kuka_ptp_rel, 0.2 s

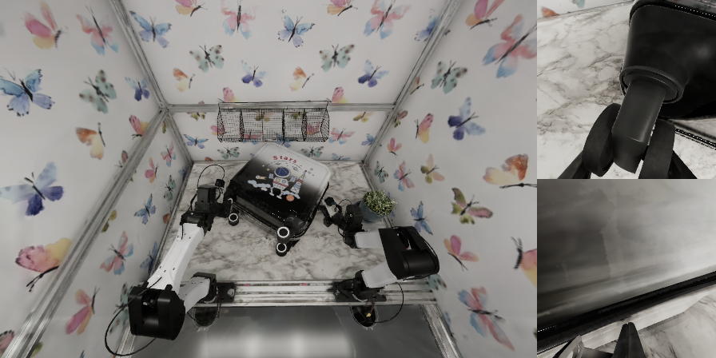R joints 5 89 19 46 -26 -20, 347 -198 91, 78 51 -36, 59 -80 13, 0. L joints -7 64 50 -32 2 4, 314 262 192, 69 -10 -72, -19 -98 -4, 60. Camera -116 65 897, 63 0 -78, -1 -100 0

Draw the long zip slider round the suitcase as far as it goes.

R: PTP_REL {A1 -2.20, A2 3.02, A3 3.38, A4 -1.43, A5 -4.17, A6 -1.62}
L: PTP_REL {A1 -3.69, A2 -1.12, A3 0.14, A4 -2.53, A5 -4.24, A6 -4.23}
L: GRIP(23.7)
